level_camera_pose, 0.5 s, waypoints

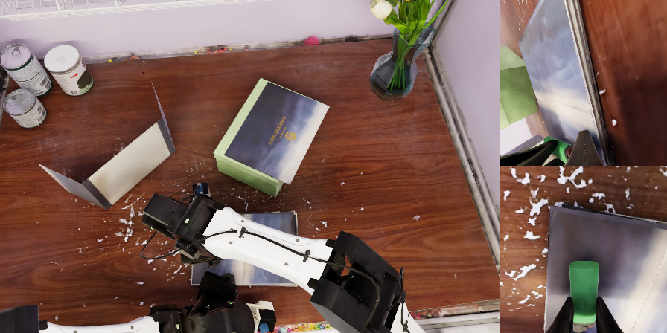R -96 832 218, -2 99 15, 99 0 15, 23. L -59 845 156, 26 70 67, -24 72 -66, 0. Camera 874, -2 90 43, 100 2 0
R476708304498599515599500515023 L485711289526570567476572434000

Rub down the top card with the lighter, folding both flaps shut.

R485709303506599513598492515000 L479715288517574565468566432000
